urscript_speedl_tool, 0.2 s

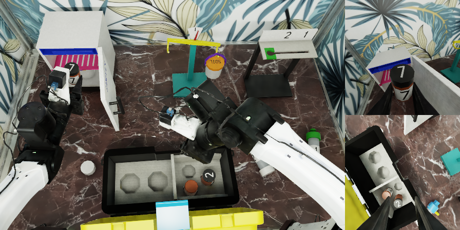R 44 628 237, -36 92 15, 42 2 91, 48. L -270 599 415, 13 6 99, 97 20 -15, 37. Camera 843, 0 89 45, 100 0 0

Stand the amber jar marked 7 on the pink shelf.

speedl(in_tool([-0.035, -0.010, 0.005, 0.01, -0.08, -0.42]), a=5) # right
rq_move(126) # right
speedl(in_tool([-0.109, 0.008, 0.085, 0.02, -0.06, -0.28]), a=5) # left
rq_move(184) # left
